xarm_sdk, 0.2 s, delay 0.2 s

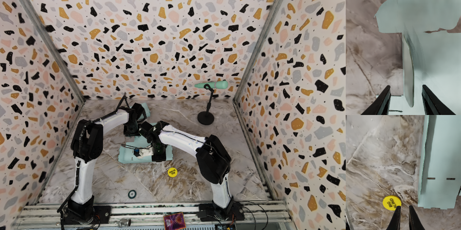R 222 -12 97, -5 7 -100, 100 6 -4, 11. L 413 145 30, 12 6 -99, 6 -100 -5, 42. Camera -142 -67 858, 66 -3 -75, -2 -100 1
right.set_servo_cartesian([222.0, -12.5, 97.3, -177.5, -4.1, 93.3])
right.set_gripper_position(103)
left.set_servo_cartesian([412.6, 144.7, 29.9, -177.1, -6.9, 3.3])
left.set_gripper_position(389)

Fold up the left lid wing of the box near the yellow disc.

right.set_servo_cartesian([214.2, -24.5, 98.7, -191.2, -13.4, 93.2])
right.set_gripper_position(0)
left.set_servo_cartesian([416.4, 146.9, 28.6, -177.2, -7.8, 3.3])
left.set_gripper_position(0)
